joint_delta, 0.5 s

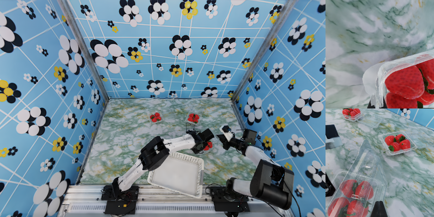R joints -23 76 32 -11 -53 -51, 306 -289 111, 63 60 -50, 70 -71 4, 0. L joints -63 135 110 -40 -2 -93, 263 -182 39, 22 -34 -91, 46 -79 41, 6. Camera -108 68 900, 64 0 -77, 1 -100 0

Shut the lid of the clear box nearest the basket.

R542452483491542573501 L499452471477502499523
